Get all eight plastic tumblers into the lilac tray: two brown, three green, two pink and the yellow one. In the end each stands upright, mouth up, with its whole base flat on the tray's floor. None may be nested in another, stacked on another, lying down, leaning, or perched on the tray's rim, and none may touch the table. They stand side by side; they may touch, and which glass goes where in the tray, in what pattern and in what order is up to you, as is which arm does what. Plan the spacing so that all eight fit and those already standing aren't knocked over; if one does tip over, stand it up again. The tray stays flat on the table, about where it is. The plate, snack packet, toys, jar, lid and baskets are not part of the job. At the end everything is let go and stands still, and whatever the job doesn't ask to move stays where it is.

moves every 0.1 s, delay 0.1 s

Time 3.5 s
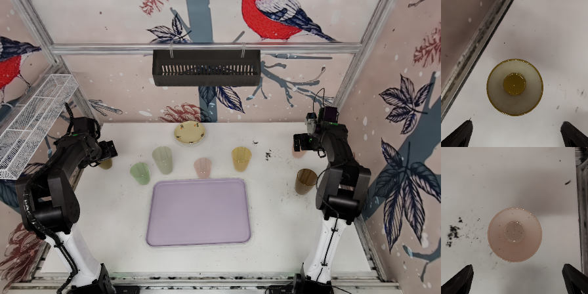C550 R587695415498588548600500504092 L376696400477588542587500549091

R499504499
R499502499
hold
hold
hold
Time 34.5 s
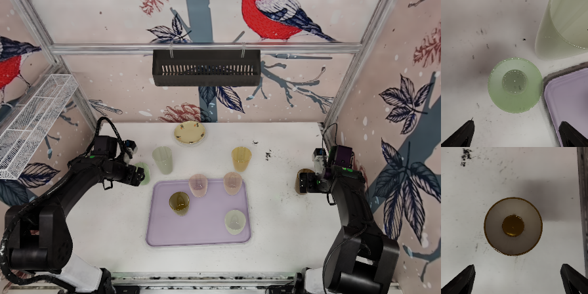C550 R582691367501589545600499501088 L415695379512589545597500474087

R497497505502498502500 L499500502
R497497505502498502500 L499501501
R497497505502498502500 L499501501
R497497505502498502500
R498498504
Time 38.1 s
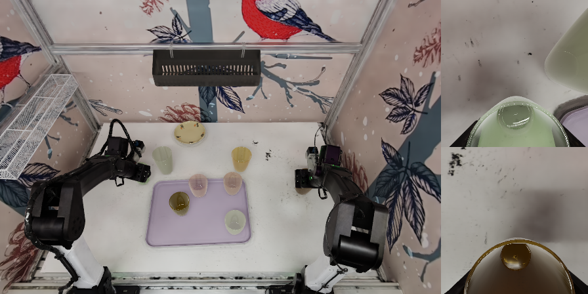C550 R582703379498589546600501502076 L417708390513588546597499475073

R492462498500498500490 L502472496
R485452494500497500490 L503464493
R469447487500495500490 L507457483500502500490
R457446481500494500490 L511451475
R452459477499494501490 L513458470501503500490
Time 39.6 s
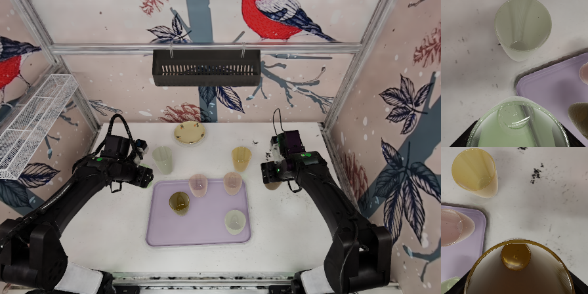C550 R545681372490589544598501519076 L428687372515588546595500469073

R474485488 L508500473
R477484490503501500490 L507500474499500499490
R477485490503501500490 L507503472499500500490
R468485488502500500490 L510505466499501500490
R476487490 L507503473
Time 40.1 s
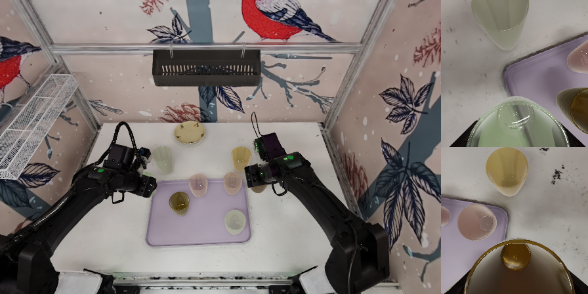C550 R530679367488589544597501524076 L433688363516588545594500467073

R477489491501501500490 L506502474
R476494491500501499490 L506503473499500500490
R466496488500499498490 L509506467
R476496491 L506504474
R478495492500501499490 L505504475
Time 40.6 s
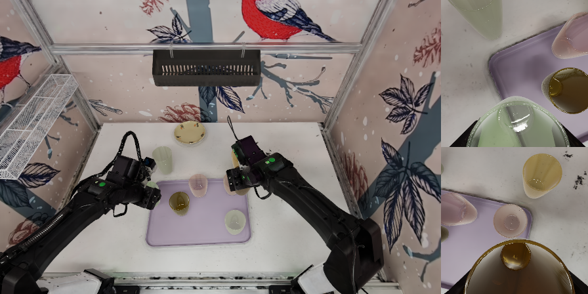C550 R514676363484588544595502530076 L439688353518587545593499463073

R477494492500501499490 L505505473499499501490
R467494490501499498490 L508507467
R477496492 L504505474
R481505493500500498490 L502508476
R481512493500501498490 L502513475498498501490
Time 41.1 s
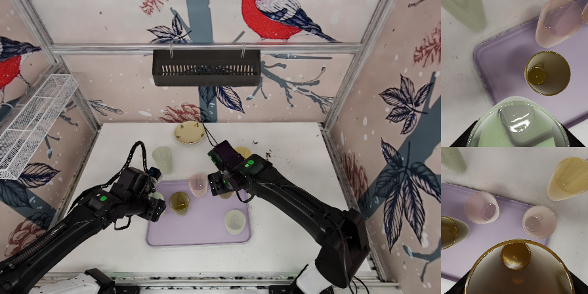C550 R502676360483588543594502533076 L444688345519587545592499462073

R474516492501499498490 L504517470
R478527495501498499490 L503521474499500501490
R488534500502498500490 L500525481
R498540503 L499528486
R499530503 L499519493
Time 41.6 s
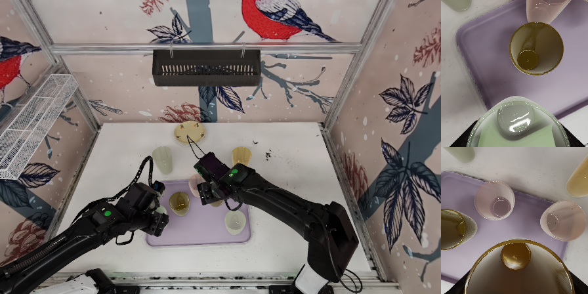C550 R495688356483590541593501536076 L446697335518589541592500460073

R498524505 L500515499503498498490
R498519505503499501490 L499512503504498498490
R500521504 L499514502503499498490
R502521502 L498513501
R502515502 L498509501
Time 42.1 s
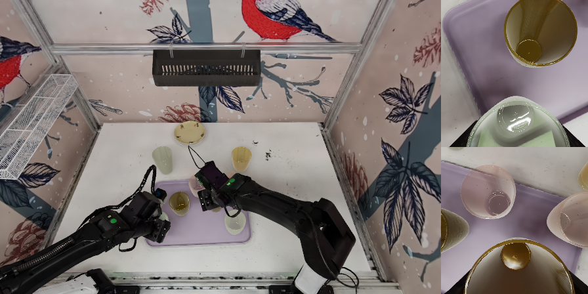C550 R494697356482589542593501537076 L446702334518589542592500461073

R502512502 L498508501
R502510502 L498508501
R503512501 L498509500
R505514500 L498511499
R505513500 L497510499
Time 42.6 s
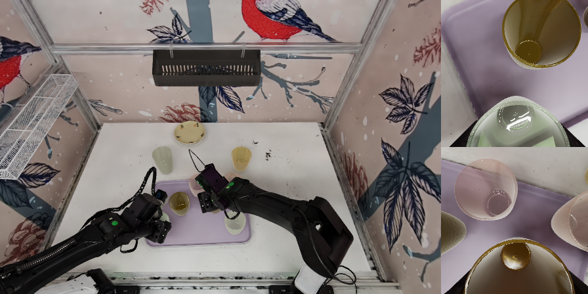C550 R493700357481588543593502537076 L447704335519588543592499461073

R505512500 L497510499
R504511501 L497509499
R505509500 L497508499
R505507500 L497507498
R506506500 L497505498
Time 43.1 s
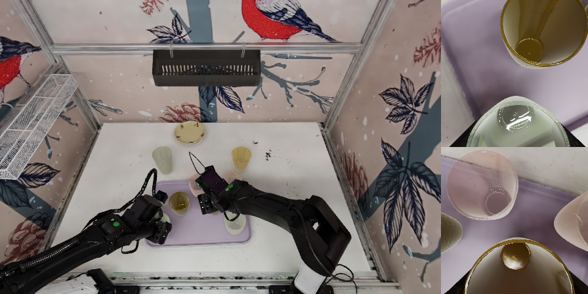C550 R493702357481588543593502537076 L447706335519588544592499461073

R506505500 L497505498
R506505499 L496505498
R506505499 L496505498
R506504499 L496504498
R505503500 L498502499
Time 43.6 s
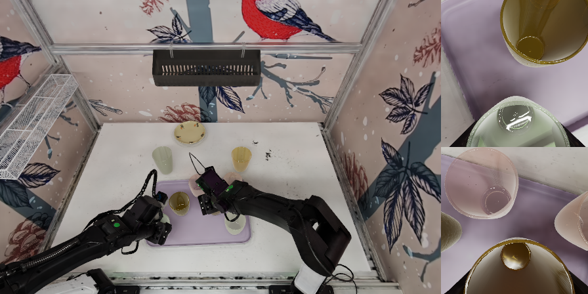C550 R493703357481588543593502537076 L447707334519588543592499461073

R505503500
R504503499
R503503498
R503503498
R503503498
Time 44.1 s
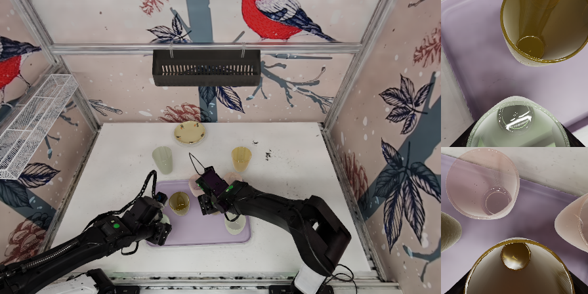C550 R493703357481588543592501538076 L447707334519588544592499461073

R504503498500501499516 L498500500500500501516
R504502498500501499516 L498500500500500501516
R504502498499501499514 L499500500500500501514
R500497500
R498495502
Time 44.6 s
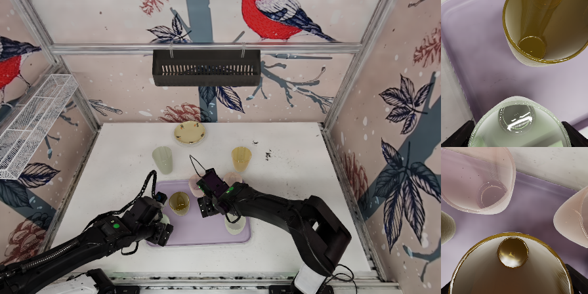C550 R494705356483589542593500538088 L446707334519588544592500461087

R498495502
R496490503 L501496499
R494485504 L501492499
R494477504 L502483499
R497474503 L503472501
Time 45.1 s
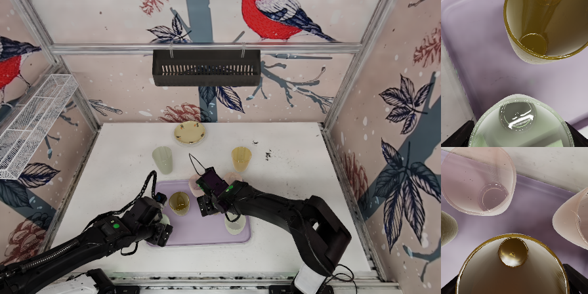C550 R493702357482589543593500538088 L445707333517589543592501461087

R500466500501502501500 L503458508501499499500
R502457499502503501500 L501451511501497499500
R507456506503505502500 L497459521500497500500
R512459513504506502500 L492472529498496501500
R517467518504507502500 L490484535497497502500
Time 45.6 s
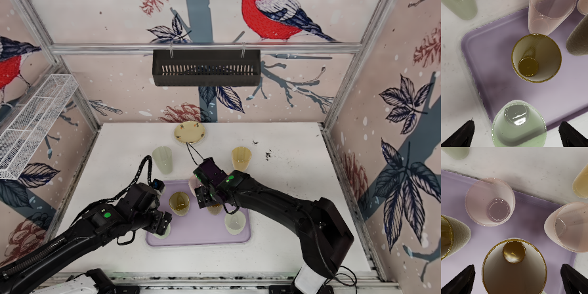C550 R493690359483588545593500536088 L446691340518586547594500465087

R523481524504507501500 L494490537497499501500
R525489529504506501500 L498490540498501499500
R525493532505505501500 L500490543499501499500
R514493524505502502500 L503491532
R510496525506501503500 L503492533501502498500
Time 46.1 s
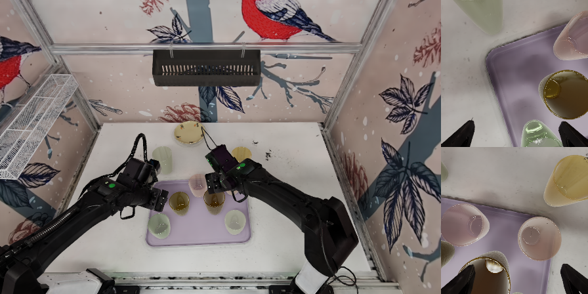C550 R503686369488586549597499525088 L441689355511589544596502472087

R511500528506501503500 L502492537502501497500
R514505533506502503500 L500491547502500497500
R511507525503501502500 L503492537503501497500
R509512525502500502500 L503492538503501497500
R509514526502500502500 L503492540503501497500
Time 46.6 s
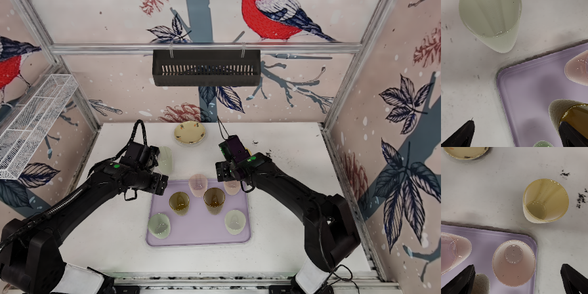C550 R511686380491583555598499518088 L439689368510589544597502475087

R511514530503501503500 L501492548502500497500
R509511525503501502500 L501494537502500498500
R506509522503500502500 L502495531502501498500
R503507519503499502500 L503495527
R503508519503499503500 L502495529501501498500
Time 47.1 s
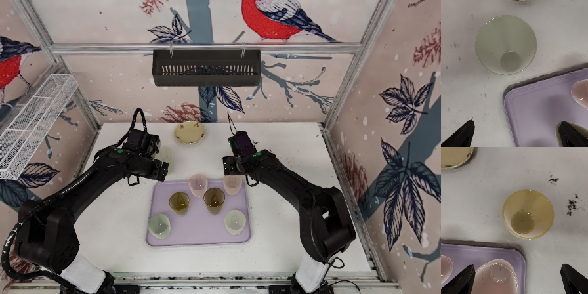C550 R517689389493581558599498514088 L437687381509588546597502477087

R503507518503499503500 L501497525
R500505514502499503500 L502498516500501498500
R498505511502498502500 L502499512
R497505510501497502500 L503499512
R498504511502498502500 L503499514
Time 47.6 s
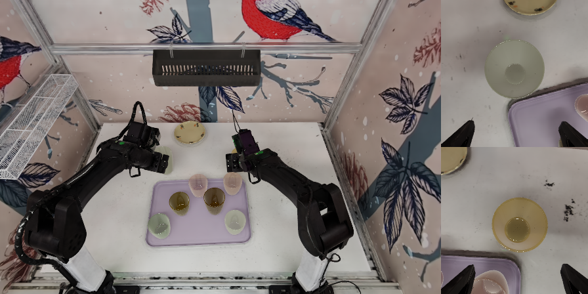C550 R520691393494580559599498513088 L437687388509588547598502479087

R499504512502498502500 L502500514
R498503511502498503500 L502500512499501498500
R497503510501498503500 L502500511
R497502510501498503500 L503500511
R496502509501497502500 L503500508
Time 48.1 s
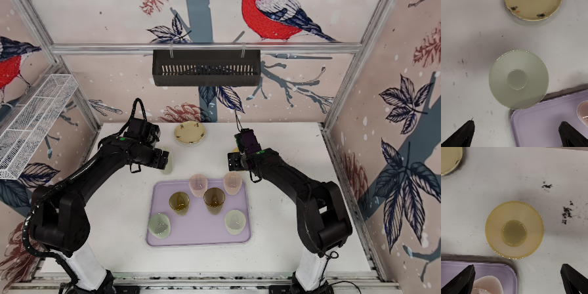C550 R522692395494580559599498512088 L436686391508588547598502479087

R495500508502497502500 L503500506
R493498508502497503500 L503500505
R493497507502498503500 L504500505
R493497507502498503500 L504500505
R493497507502498503500 L504501505
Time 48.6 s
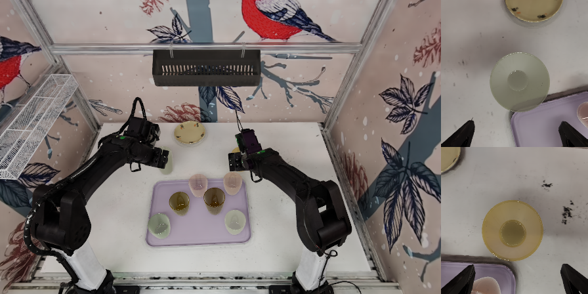C550 R522693395494580559599498512088 L436686392509588547598501479087

R494498506502498502500 L503501504
R496498504 L502501502
R498499502
hold
hold
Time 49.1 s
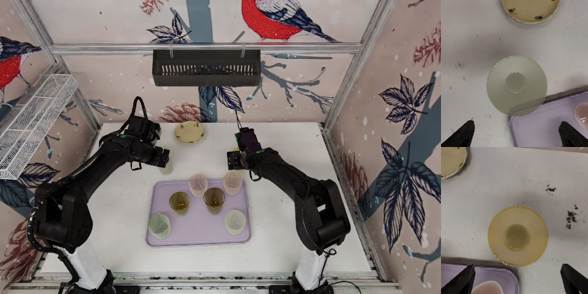C550 R520692397491579560599500514088 L437687393511588546598500478087

hold
hold
R500506504 L501505504
R500512508 L502511508
R500519512 L503519513
R500523515 L504523518
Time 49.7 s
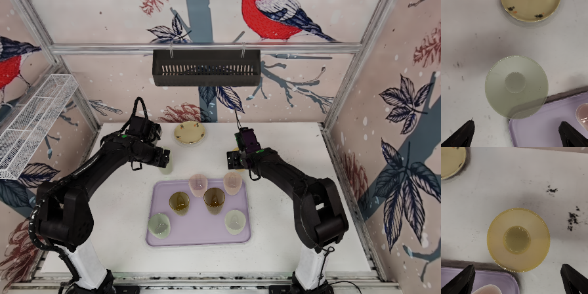C550 R520694398491579560599500514088 L437689393510589545597500478087

R499521517 L505521521
R498518519 L505518523504500500500
R497512518 L505511523504500499500
R496508517 L505506523505500499500
R497504513 L504502519505500499500
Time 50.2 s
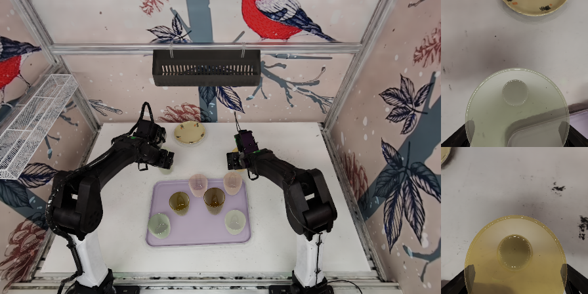C550 R520704405492580559599500514088 L439699399510590543597500478087

R497503510 L503501515504500499500
R499503506 L502501511
R499503504 L502500510
R499502502 L502500508
L501500506
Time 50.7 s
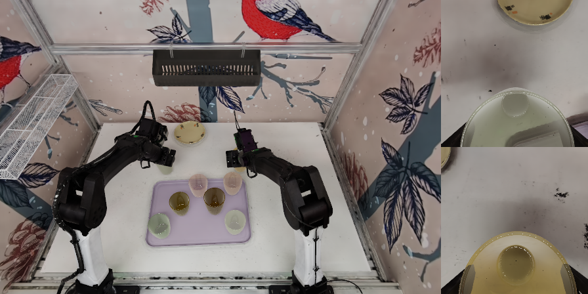C550 R520705408492579560599500514088 L439700402510589544597500478087

L501499505
L501500505
L501500505
R500501500500500500460 L501500504502500500460
R500502500500500500460 L500500503501500500460
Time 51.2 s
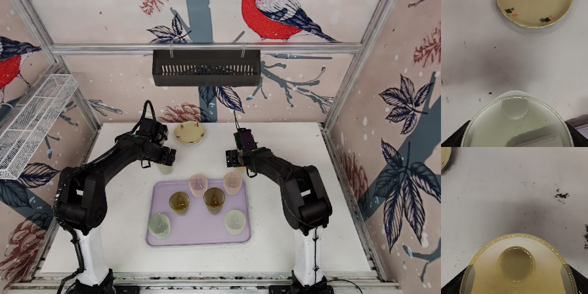C550 R520705408491579561599500514083 L439700403511588546597500478077

R500501499500500500462 L500500501501499500468
R500502499500500500462 L500500501500500500468
R501502499500500500462 L500500500500500500468
R500498499 L500498500
R500494499 L500497500
R501484499 L500493500
R501475499 L500490499
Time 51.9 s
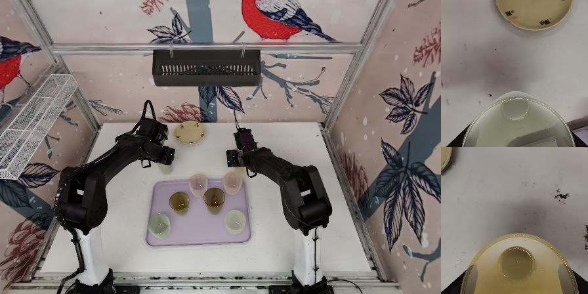C550 R520705408491579560599500514083 L440699404511588546597500478077

R500460499 L500485497
R500449499500499501490 L499483495
R501450498501498501490 L499484493
R500446491501497500490 L500482491499499501490
R499444485501497500490 L500481488
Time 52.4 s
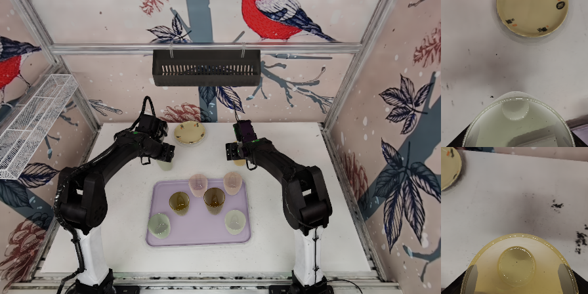C550 R519694410491580559599500515083 L440696405511588546597500478077

R497438481501496500490 L500477487
R498446484502497501490 L501475489
R491452475502497501490 L502470488502498499490
R485460465501496501490 L502467486502498499490
R478462457500495500490 L503465483503498499490
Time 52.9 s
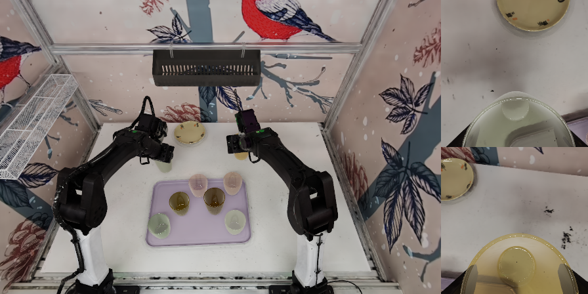C550 R518682407489580559598500518083 L439695403510589544598500478077

R483467464501497501490 L503469485503498500490
R486472463501499500490 L504471483
R489479461501500500490 L504476480
R486483454 L503478477
R489484461 L502481479
